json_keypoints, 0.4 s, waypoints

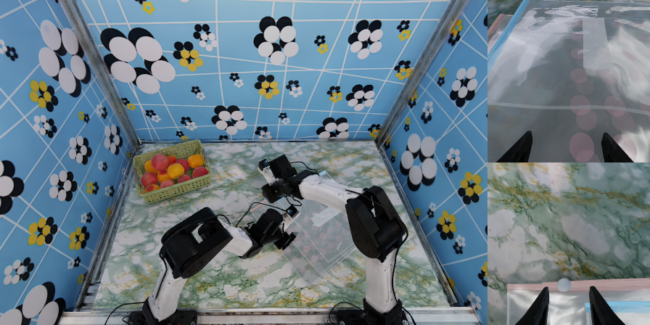R 427 -31 59, 43 30 -85, 55 -84 -2, 39. L 300 -96 17, 47 -67 -58, -82 -58 0, 68. Camera -108 61 884, 64 0 -77, -1 -100 -1
{"right": {"points": [375.4, -66.4, 161.3, 411.0, -6.2, 59.4, 443.2, -55.7, 58.5]}, "left": {"points": [243.3, -15.8, 86.6, 263.7, -121.4, 17.4, 335.9, -70.5, 17.4]}}

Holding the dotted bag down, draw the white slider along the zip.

{"right": {"points": [384.6, -59.9, 155.5, 422.0, -2.1, 52.9, 452.8, -52.6, 52.7]}, "left": {"points": [240.4, -13.8, 80.3, 259.1, -116.7, 6.8, 330.9, -66.1, 6.8]}}
